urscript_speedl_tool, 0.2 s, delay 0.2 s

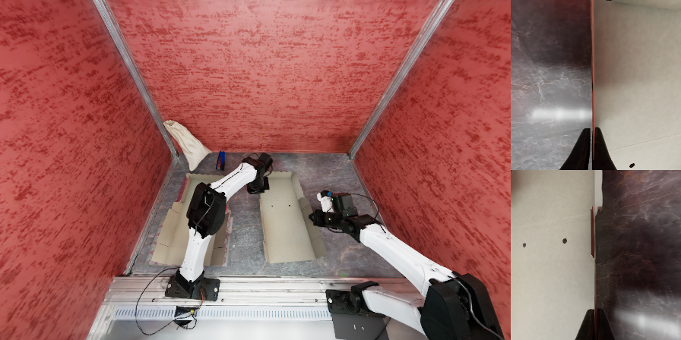R 257 712 314, -40 80 45, 91 41 6, 2. L 26 724 452, 12 98 15, 99 -13 10, 2. Camera 800, 1 77 63, 100 -1 0

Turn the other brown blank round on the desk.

speedl(in_tool([-0.016, 0.040, 0.021, 0.00, 0.01, 0.00]), a=5) # right
rq_move(255) # right
speedl(in_tool([-0.010, 0.015, 0.041, 0.01, -0.01, -0.01]), a=5) # left
rq_move(255) # left
